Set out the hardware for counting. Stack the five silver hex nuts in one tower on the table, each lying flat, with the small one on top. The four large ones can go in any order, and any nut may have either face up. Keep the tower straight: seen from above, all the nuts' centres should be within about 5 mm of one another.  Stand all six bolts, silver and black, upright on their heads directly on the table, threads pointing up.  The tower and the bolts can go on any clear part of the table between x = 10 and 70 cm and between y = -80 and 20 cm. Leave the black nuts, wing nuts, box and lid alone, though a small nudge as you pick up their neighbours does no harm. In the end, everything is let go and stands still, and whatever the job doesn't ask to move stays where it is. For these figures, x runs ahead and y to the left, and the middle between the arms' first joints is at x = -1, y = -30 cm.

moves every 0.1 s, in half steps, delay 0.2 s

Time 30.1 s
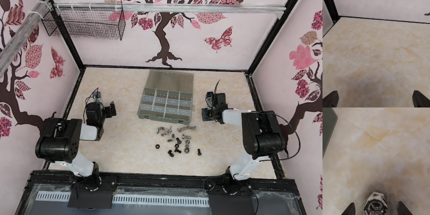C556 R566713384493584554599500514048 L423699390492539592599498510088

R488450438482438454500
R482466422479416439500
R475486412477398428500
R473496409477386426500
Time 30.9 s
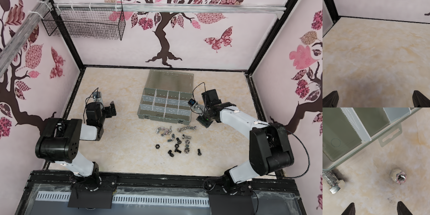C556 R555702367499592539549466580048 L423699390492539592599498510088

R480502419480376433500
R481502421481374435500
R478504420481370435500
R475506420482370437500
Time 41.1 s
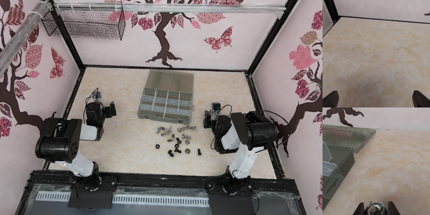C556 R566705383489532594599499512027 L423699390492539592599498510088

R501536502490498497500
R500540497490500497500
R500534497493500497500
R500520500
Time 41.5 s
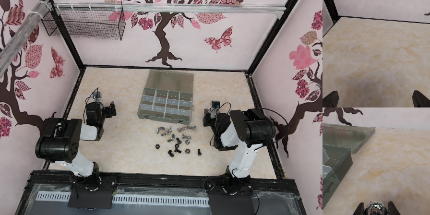C556 R566708385489535593599500512027 L423699390492539592599498510088

R503512500
R501510502
R503512500
R502512499
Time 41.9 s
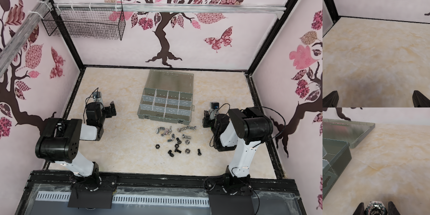C556 R566709385489535593599500512027 L423699390492539592599498510088

R503510500
R501504502
hold
hold
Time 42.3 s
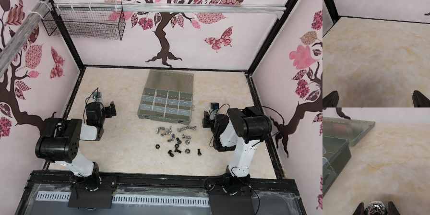C556 R566711385489535593599500512027 L423699390492539592599498510088

hold
hold
R499500498499500498523
R499496498500500500523
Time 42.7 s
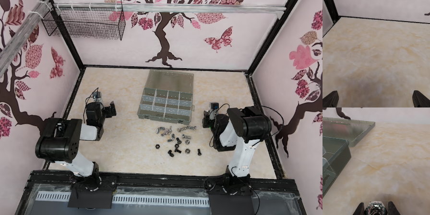C556 R566711385489535593599499512027 L423699390492539592599498510088

R501488494494498499514
R501480492489498498500
R494486467469488487500
R488506445452476477500
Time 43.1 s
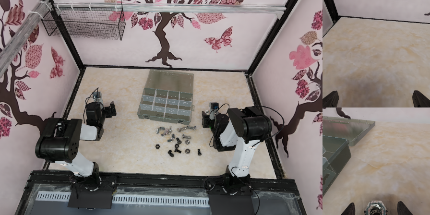C556 R566709384489536592599499512048 L423699390492539592599498510088

R477520423439456465500
R470536406430440456500
R463538396430426456500
R459534390434416458500
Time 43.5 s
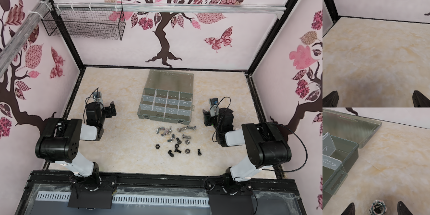C556 R564701381482550585595488527048 L423699390492539592599498510088

R454530379440408467500
R447520373446404475500
R437512358452396487500
R428506350459392497500
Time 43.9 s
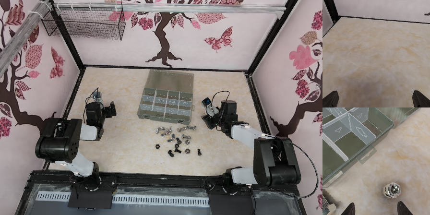C556 R559701371466573560573481565048 L423699390492539592599498510088

R425506345466394507500
R422508344470396516500
R421516350477408519500
R420522356482420520500
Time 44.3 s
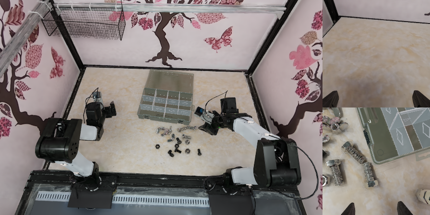C556 R550702355447580527533489594048 L423699390492539592599498510088

R427528368486438515500
R438538380487454509500
R459530407486472508500
R474520432486484505500
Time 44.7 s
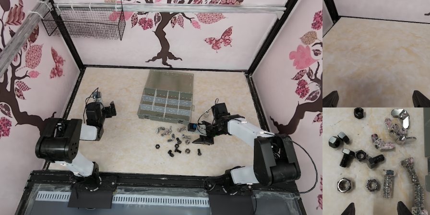C556 R539707337439579502497495600048 L423699390492539592599498510088

R487506458489492505500
R491500467489496505500
R497500468488498504500
R496500466486498505500
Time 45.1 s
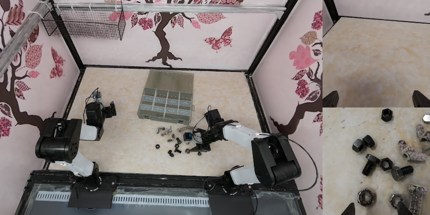C556 R536710333438579498491495599048 L423699390492539592599498510088

R497500465486498505500
R497500465485498503500
R498498470488498504500
R499496478491498501500
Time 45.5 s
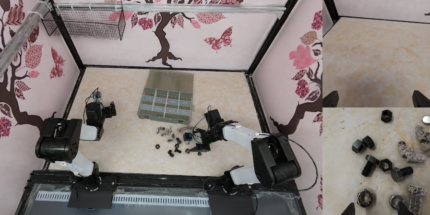C556 R536711332437578497490496599048 L423699390492539592599498510088

R500496486494500502500
R500498493
hold
hold
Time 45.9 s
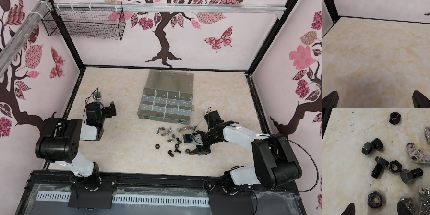C556 R535710329437577493490500599048 L423699390492539592599498510088

hold
hold
R504504502500500500495
R505508504502500499495
R502522503502498499490
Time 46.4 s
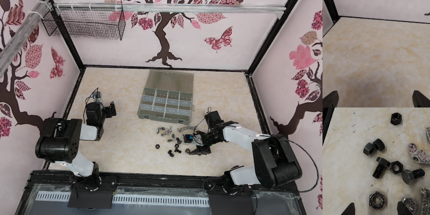C556 R535710329436577493490500599047 L423699390492539592599498510088

R500536503502498499491
R496544505502498499494
R490546507
R489534512506500501500
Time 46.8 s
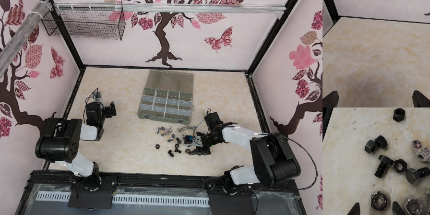C556 R536714328437577491489503599036 L423699390492539592599498510088

R492522516506502501500
R498518514
R503516508
R505516504
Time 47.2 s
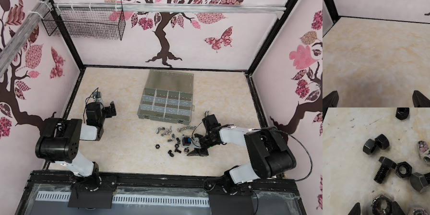C556 R533716329435575492488500599036 L423699390492539592599498510088

R507514503501502494500
R505514504501502494500
R506510505
R503506505
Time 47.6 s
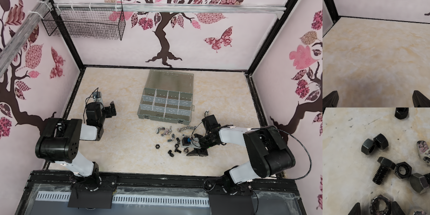C556 R533718328435576492489500599036 L423699390492539592599498510088

R503502505
R501500504
hold
hold
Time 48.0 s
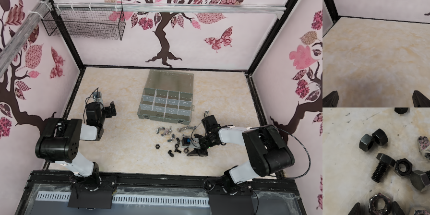C556 R534719329437577493489500599036 L423699390492539592599498510088

R497498502
R494498502
R491498504
R488498504
R489498505
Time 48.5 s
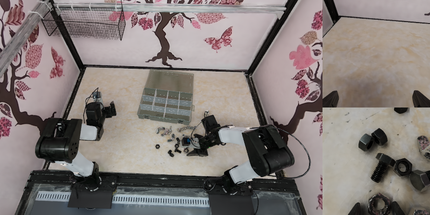C556 R534719329437577493489500599036 L423699390492539592599498510088

R489498508
R491498509
R494496509
R496494508
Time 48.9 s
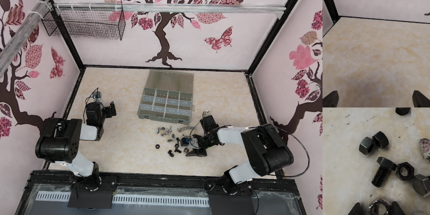C556 R532719328437577492489501599036 L423699390492539592599498510088

R496494508
R496494508
R496494508
R497496507
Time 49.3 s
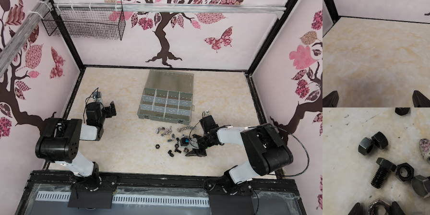C556 R532719329437577493489501599036 L423699390492539592599498510088

hold
hold
hold
R500500500500498500495
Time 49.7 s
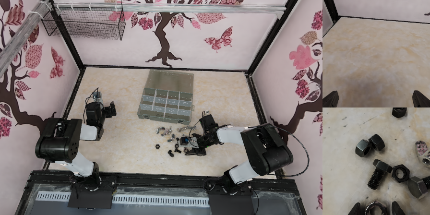C556 R532719330437577493489500599036 L423699390492539592599498510088

R500500500500498500495
R500500500500500500490
R500502497500500500490
R502502496499500498490
R502502496499498498490
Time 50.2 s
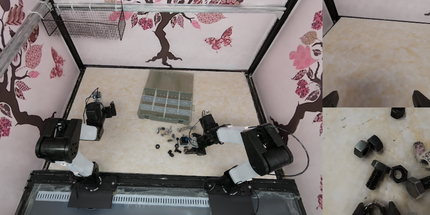C556 R532718330436577494489500599024 L423699390492539592599498510088

R502502496500500500495
R502502496499500498495
R505494497499500498495
R508484494499500498505
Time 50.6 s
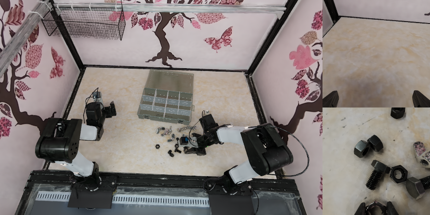C556 R532718330436577494489500599024 L423699390492539592599498510088

R526468492490508492500
R540450494485516486500
R551438535489544478500
R559438566492568471500
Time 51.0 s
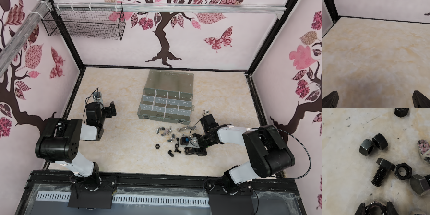C556 R534715329439579492492503600024 L423699390492539592599498510088

R566446598498598472500
R571452621502618474500
R574456633507630485500
R574454643515636494500
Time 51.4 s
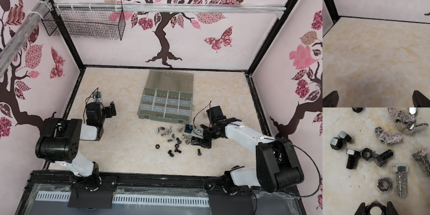C556 R542707341451586513529503596024 L423699390492539592599498510088

R575450648526636506500
R573444652535632515500
R573446652539620521500
R572454650539606524500
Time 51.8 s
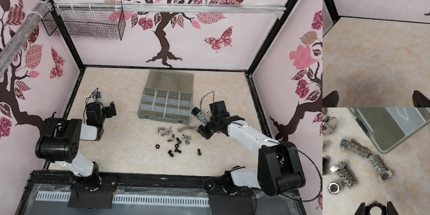C556 R552704358472587541579497561024 L423699390492539592599498510088

R565474628533580519500
R559484608528560515500
R543490575521536509500
R530492550515522504500
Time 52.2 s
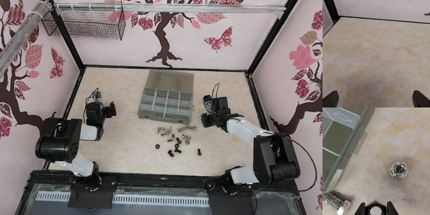C556 R562705373488582556597499522024 L423699390492539592599498510088

R518482536516512501500
R512478531516508501500
R511476529516508501500
R510478527513506501500
